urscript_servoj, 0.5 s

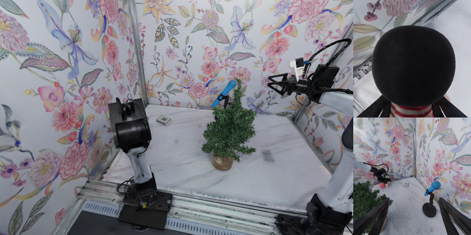R joints -5 106 94 7 -76 -4, 470 -189 379, 34 94 0, 94 -34 -3, 94. L joints 31 86 47 -36 -6 -23, 243 477 52, 17 26 -95, 81 -59 -2, 64. Camera -261 136 653, 79 14 -59, 18 -98 0
servoj([-0.0927, 1.8518, 1.6329, 0.1248, -1.3351, -0.0617]) # right
rq_move(0) # right
servoj([0.5330, 1.5051, 0.8276, -0.6261, -0.1076, -0.3958]) # left
rq_move(81) # left

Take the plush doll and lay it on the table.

servoj([0.4037, 1.4296, 1.0284, -0.8065, -0.1160, -0.5027]) # left
rq_move(192) # left
